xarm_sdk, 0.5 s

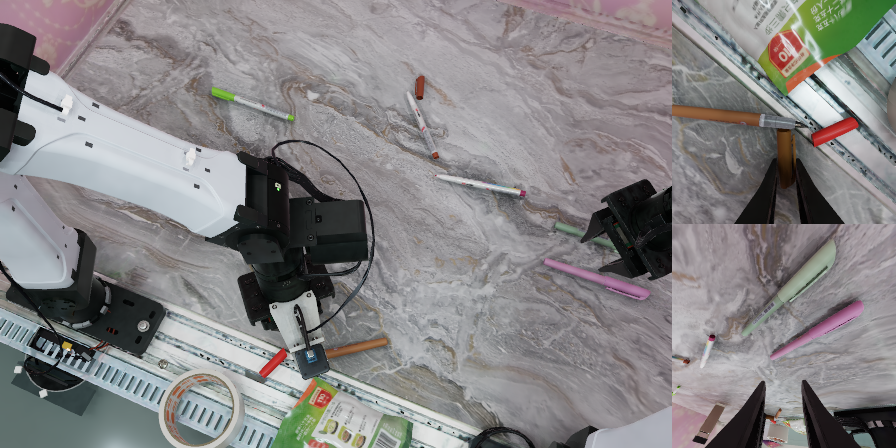R 286 -279 74, -1 23 -97, -67 -72 -16, 36. L 77 42 14, -19 -18 -97, -67 74 0, 16. Camera -84 -78 703, 40 16 -90, 38 -93 0
right.set_servo_cartesian([286.1, -279.5, 73.9, -170.4, 9.6, -41.4])
right.set_gripper_position(336)
left.set_servo_cartesian([77.3, 41.6, 13.7, -179.9, -15.0, -137.8])
left.set_gripper_position(153)

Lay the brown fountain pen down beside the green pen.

right.set_servo_cartesian([222.8, -207.8, 79.6, -166.8, 0.9, 10.0])
right.set_gripper_position(341)
left.set_servo_cartesian([89.9, 43.4, 63.4, -177.2, -15.9, -140.4])
left.set_gripper_position(0)
